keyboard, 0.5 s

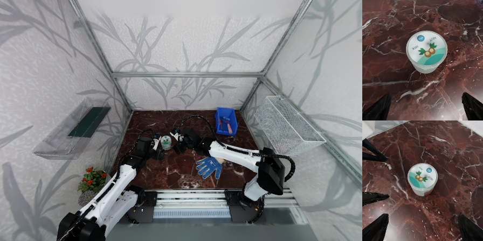R -28 630 335, -60 67 44, 59 0 81, 93. L -152 672 312, 27 74 62, 92 -1 -38, 92. Camera 789, 0 77 64, 100 0 0

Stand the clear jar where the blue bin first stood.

R> d4 r4 s3 L> d6 f2 s1
